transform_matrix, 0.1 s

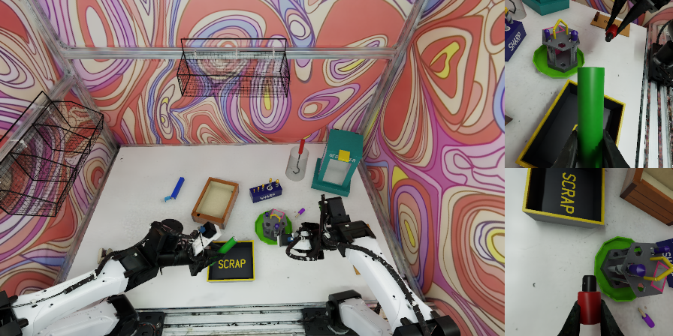R 193 -184 119, 23 57 -79, 95 3 30, 19. L 166 40 134, 23 -82 -52, -92 -36 16, 20. Camera -124 -49 874, 64 -2 -77, -3 -100 0
right matrix: -0.191 0.955 0.229 0.193 0.820 0.027 0.571 -0.184 0.539 0.297 -0.788 0.119; gripper: 0.019
left matrix: 0.312 -0.921 0.231 0.166 -0.441 -0.356 -0.824 0.040 0.841 0.155 -0.518 0.134; gripper: 0.020

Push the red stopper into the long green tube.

right matrix: -0.351 0.899 0.264 0.203 0.850 0.187 0.493 -0.157 0.394 0.397 -0.829 0.148; gripper: 0.000
left matrix: 0.313 -0.921 0.230 0.165 -0.442 -0.356 -0.823 0.040 0.840 0.156 -0.519 0.133; gripper: 0.000
